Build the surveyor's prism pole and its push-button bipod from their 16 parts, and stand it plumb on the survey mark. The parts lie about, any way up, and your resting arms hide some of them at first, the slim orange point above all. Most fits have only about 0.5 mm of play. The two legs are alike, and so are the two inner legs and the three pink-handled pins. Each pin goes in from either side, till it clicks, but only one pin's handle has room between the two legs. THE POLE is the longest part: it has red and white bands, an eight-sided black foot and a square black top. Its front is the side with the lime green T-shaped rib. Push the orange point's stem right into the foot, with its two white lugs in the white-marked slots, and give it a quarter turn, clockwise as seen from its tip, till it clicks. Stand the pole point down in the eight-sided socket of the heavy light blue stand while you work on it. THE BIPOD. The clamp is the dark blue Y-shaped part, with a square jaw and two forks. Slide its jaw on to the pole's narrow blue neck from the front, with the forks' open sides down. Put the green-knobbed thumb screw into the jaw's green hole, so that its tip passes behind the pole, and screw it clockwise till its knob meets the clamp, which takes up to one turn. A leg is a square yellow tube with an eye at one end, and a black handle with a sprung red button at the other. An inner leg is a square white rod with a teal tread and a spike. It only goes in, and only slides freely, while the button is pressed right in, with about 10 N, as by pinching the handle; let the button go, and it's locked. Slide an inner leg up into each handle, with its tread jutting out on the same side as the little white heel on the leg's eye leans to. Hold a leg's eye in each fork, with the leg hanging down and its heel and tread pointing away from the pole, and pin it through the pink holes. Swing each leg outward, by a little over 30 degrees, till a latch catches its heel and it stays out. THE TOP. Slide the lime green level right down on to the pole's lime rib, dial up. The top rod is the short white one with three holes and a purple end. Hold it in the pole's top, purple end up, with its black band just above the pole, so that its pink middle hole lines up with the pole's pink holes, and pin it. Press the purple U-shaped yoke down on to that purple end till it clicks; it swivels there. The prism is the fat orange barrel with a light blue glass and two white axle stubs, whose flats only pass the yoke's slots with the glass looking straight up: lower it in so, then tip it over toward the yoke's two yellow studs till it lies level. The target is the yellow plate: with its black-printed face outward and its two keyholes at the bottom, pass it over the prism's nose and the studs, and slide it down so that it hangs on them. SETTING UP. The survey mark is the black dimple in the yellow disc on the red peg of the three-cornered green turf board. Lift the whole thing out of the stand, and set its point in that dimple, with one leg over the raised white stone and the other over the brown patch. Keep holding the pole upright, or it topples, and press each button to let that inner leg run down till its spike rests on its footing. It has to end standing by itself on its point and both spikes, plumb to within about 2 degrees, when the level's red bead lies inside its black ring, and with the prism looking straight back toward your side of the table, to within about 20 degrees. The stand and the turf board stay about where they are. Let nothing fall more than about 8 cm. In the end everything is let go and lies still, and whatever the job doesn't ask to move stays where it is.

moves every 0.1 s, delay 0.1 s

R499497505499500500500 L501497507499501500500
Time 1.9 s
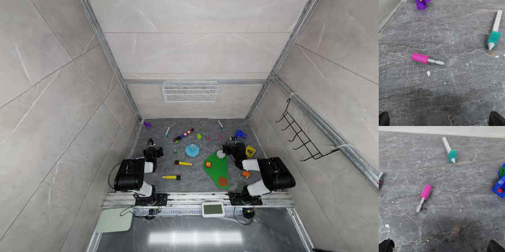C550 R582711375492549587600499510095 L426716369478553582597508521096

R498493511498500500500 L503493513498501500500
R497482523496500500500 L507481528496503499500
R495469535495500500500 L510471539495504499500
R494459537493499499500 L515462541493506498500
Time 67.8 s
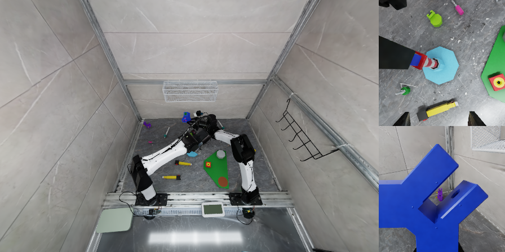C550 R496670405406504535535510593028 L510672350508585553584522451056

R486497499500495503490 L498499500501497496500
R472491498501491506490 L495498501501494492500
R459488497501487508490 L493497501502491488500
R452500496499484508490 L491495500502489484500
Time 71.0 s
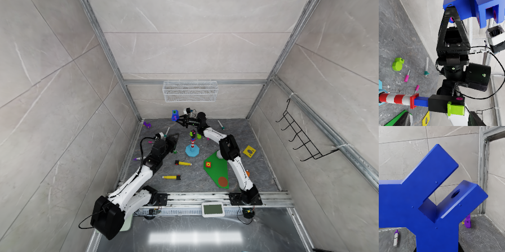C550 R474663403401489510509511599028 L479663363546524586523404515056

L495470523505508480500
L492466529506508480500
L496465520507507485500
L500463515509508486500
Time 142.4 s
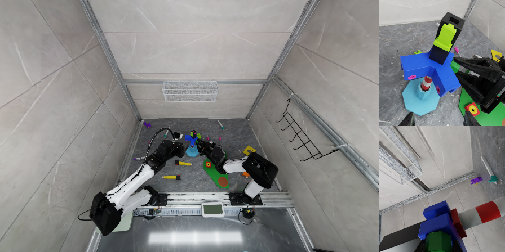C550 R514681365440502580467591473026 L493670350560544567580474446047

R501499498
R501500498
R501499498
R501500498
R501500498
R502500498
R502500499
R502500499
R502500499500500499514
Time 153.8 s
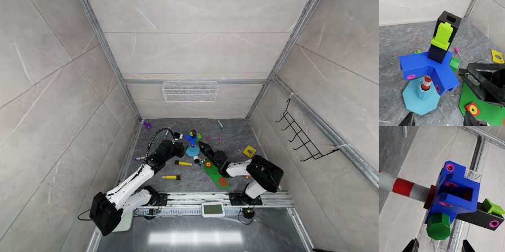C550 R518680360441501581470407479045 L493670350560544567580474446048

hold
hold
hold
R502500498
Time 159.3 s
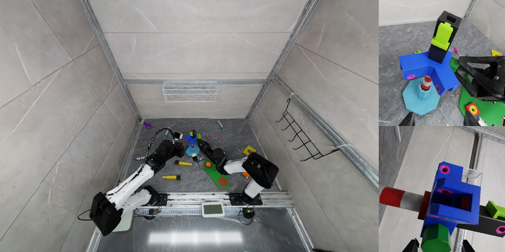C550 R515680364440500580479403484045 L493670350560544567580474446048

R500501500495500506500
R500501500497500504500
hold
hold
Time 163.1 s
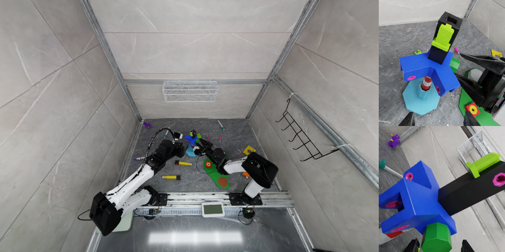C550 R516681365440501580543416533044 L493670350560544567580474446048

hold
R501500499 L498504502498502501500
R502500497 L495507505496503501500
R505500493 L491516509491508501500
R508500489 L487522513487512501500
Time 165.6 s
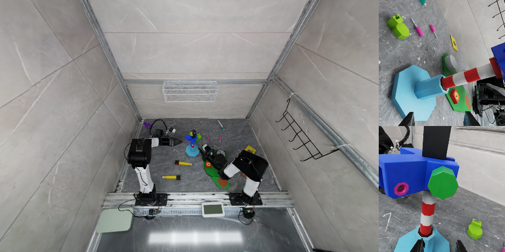C550 R520694361439505579578487561033 L484701375596524513527417451048

R487499504496500509500 L504501491494503496500
R489499503497500507500 L503501494495502498500
R490500502498500506500 L501500496497501499500
R489503502498500505500 L501500498
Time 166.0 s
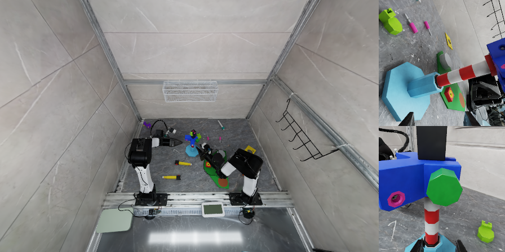C550 R516695362438502579579497562033 L485701372597521509523414454048

R489504502498500504500
R489502503499500504500
R491500502500500503500
R493499501
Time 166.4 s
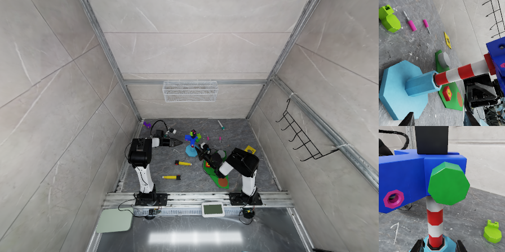C550 R514697363438502579579501562033 L485701372597520509522414455048

R495499499
R495499499
R495499499
R496500499
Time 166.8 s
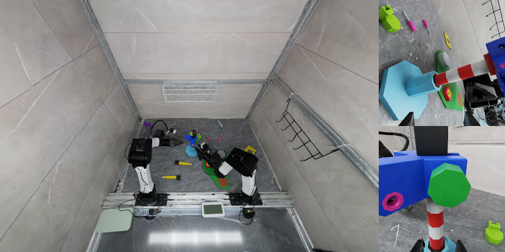C550 R514696363438501579579501562033 L485701372597520509522414455048

R497500499
hold
hold
hold
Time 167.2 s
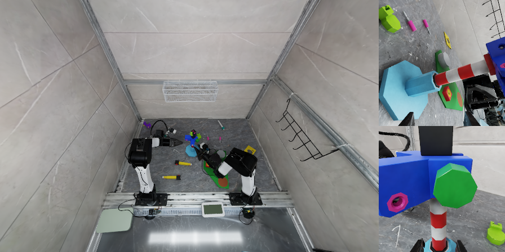C550 R513696363438501579579501562033 L485701372597520509522414455048

hold
R499500501
R498500502
R497500504
R496501505
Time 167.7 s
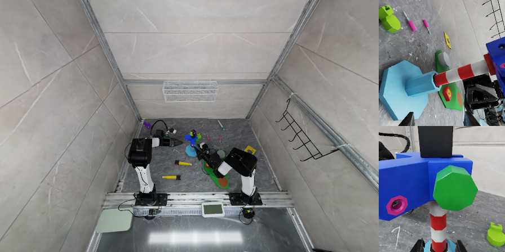C550 R512696364438500579579501562033 L485701372597520509522414455048

R497502504
R497503505
R496504506
R496505506
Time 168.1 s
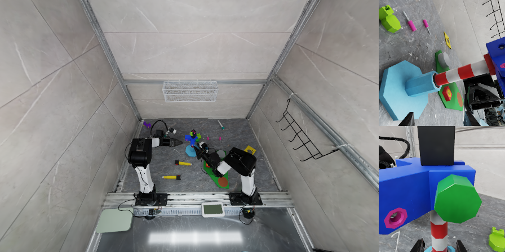C550 R511694365439498579579502562033 L485701372597520509522414455048

R496507507498500497500
R497509507498500497500
R497509507498500497500
R497509507497500497500
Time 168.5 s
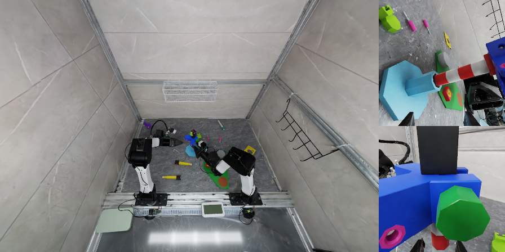C550 R509694367439497579579502562033 L485701372597520509522414455048

R496508507497500497500
R497508506498500497500
R496509506498500497500
R496510507497500496500
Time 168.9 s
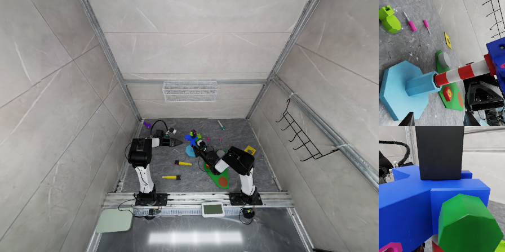C550 R507694369439497579579502561033 L485701372597521509523414455048

R497508507497500496500
R497507507498500497500
R497508507498500497500
R498509506498500497500
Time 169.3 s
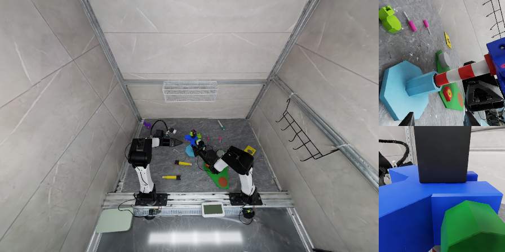C550 R506694370439497579579502561033 L485701372597521509523414455048

R499508506498500496500
R500508505498500496500
R500508504498500496500
R501508504498500497500
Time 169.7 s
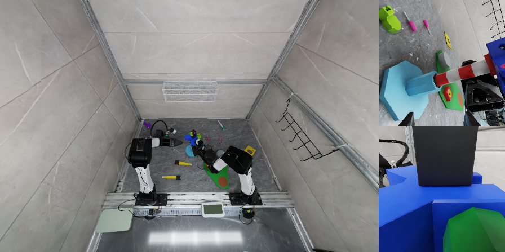C550 R505694371439497579579502561033 L485701372597521509523414455048

R502509503498500497500
R502509503498500496500
R502507503498500497500
R502506502498500497500
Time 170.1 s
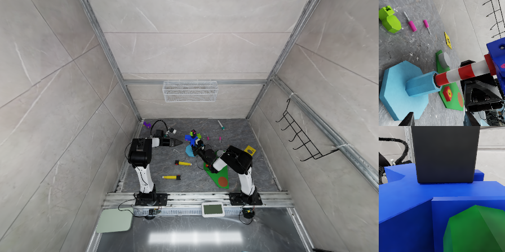C550 R505695371439498579579502561033 L485701372597521509523414455048

R501503502
hold
hold
R500497500
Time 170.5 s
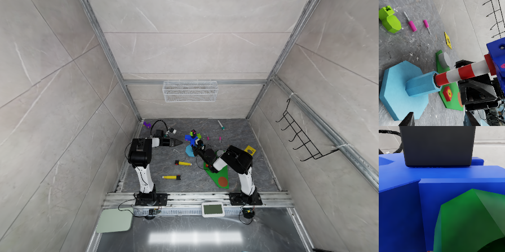C550 R505697372439502579579501561033 L485701372597521509523414455048

R500496500
R500496500
R500496500
R500496500
R500496500
R500496500
R500496500
R500496500
R500496500
R500496500
R500496500
R500497500
hold
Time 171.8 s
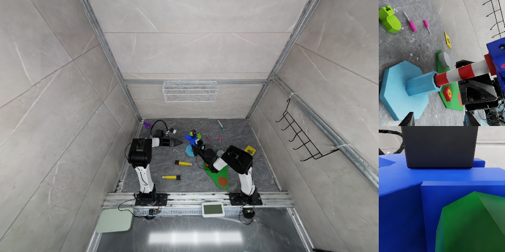C550 R505696372438501579579501562033 L485701372597521509523414455048

hold
hold
R500500500500500500467
R500500500500500500467
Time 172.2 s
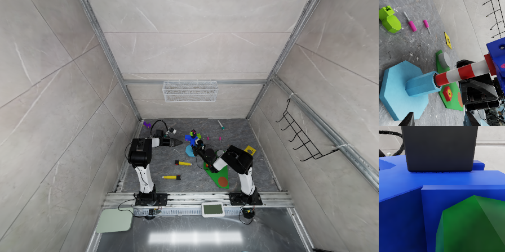C550 R505696372439501579579501561026 L485701372597521509523414455048

R499500499500500501481
R499500499500500501481
R499500499500500501481
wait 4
R500499500
R500498500
R500495501501500501490
R500492501502500502490
R500489501503500503490
R499486500503500503490
R499486500503500503490
R499484501504500504490
R499481501505500505490
R499479501505500505490
R499478501505500506490
R499478501505500506490
R499478501505500506490
R499478501505500505490
R499478501505500505490
R499479501505500505490
R499479501505500505490
R499478501505500505490
R499478501504500505490
R499478501504500504490
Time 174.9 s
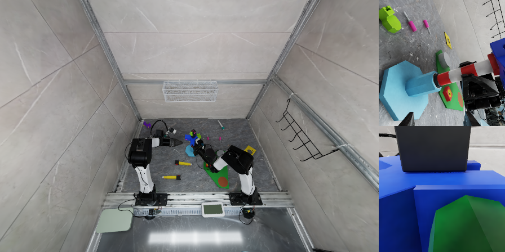C550 R505694372439499579579501561020 L485701372597521509523414455048

R499481501502500502490
R499484501
R499487501
R499496500
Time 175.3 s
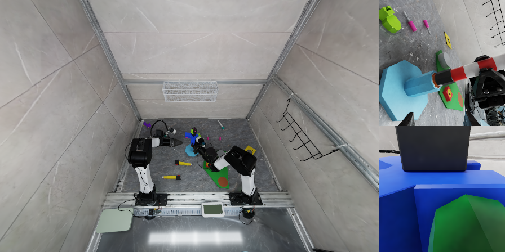C550 R505687372439494579579502561020 L485701372597521509523414455048

R499500501497500497490
R499503501497500496490
R499504501497500496490
R499508501497500496490
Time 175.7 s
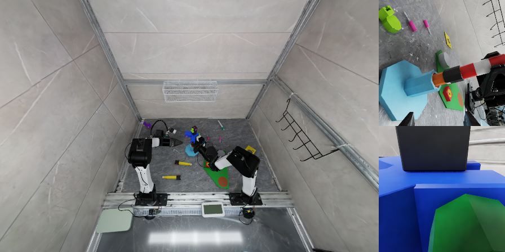C550 R505683372439493579579502561020 L485701372597521509523414455048

R499514500496500495490
R500521500494500494490
R500522500494500494490
R500522500494500494490
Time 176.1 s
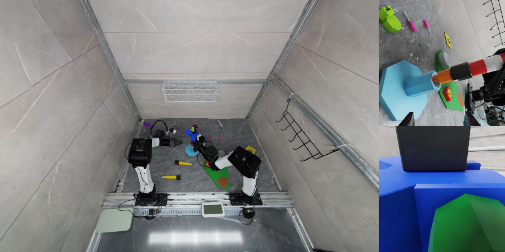C550 R505680373440490579579502561020 L485701372597521509523414455048

R500522500494500494490
R500521500494500494490
R501519500495500495490
R501515500496500496490
R501510499498500498490
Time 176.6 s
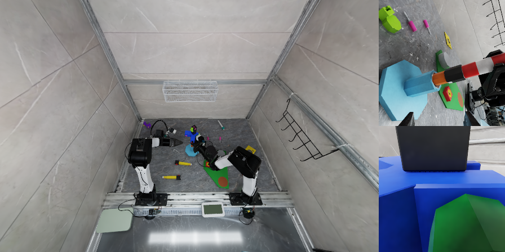C550 R505683373439495579579501561020 L485701372597521509523414455048

R500508499
R500508499
R501508499
R501507499
R501507499
R501507499
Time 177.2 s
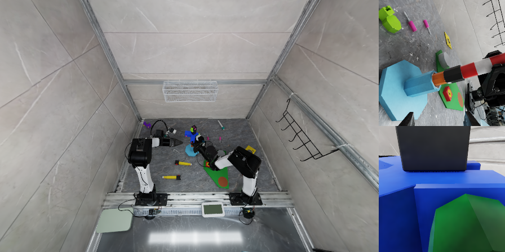C550 R505684373439495579579502561020 L485701372597521509523414455048

R500507500
R500507500
R499502501
R499497501
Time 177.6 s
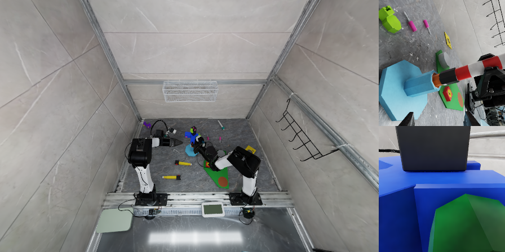C550 R505687372439498579579501561020 L485701372597521509523414455048

R499494501
R499494501
R499494501
R499494501
R499494501
R499496501500500500490
R499498502499499499490
R498497502498496498490
R497495502498493498490
R496494501499489498490
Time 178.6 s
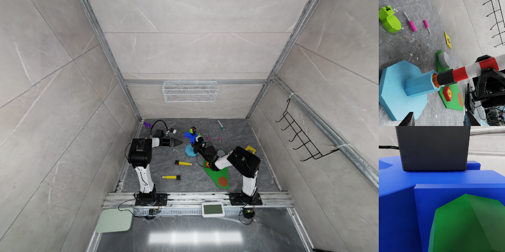C550 R505688372437501578578501563020 L485701372597521509523414455048

R497491500500485499490
R497489498501483500490
R496488497501481500490
R496488497502481500490
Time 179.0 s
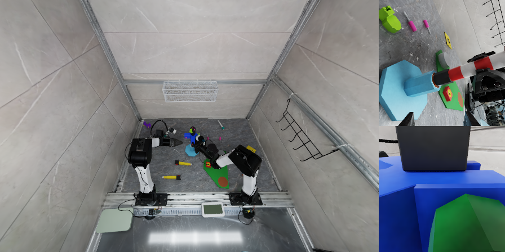C550 R505689373427503569569501573020 L485701372597521509523414455048

R496488496502481500490
R497488496502481500490
R497490496502481500490
R496492496502481500490
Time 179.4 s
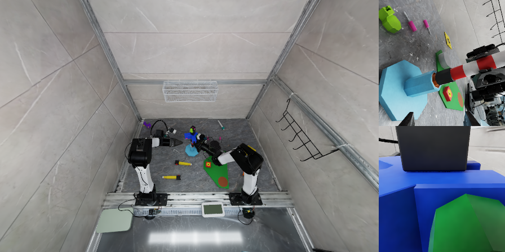C550 R504688373417502556556502583020 L485701372597521509523414455048

R496494495501480499490
R496498495501480499490
R496503495500480498490
R497505495499480497490
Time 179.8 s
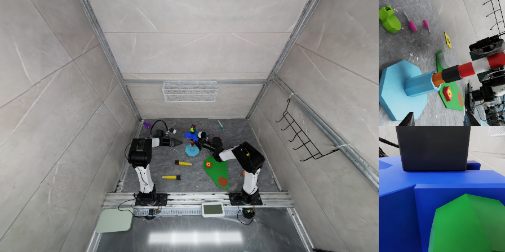C550 R504685373409500542542501591020 L485701372597521509523414455048

R498505495499481497490
R498505495499482497490
R498506495499482498490
R499506496499485498490
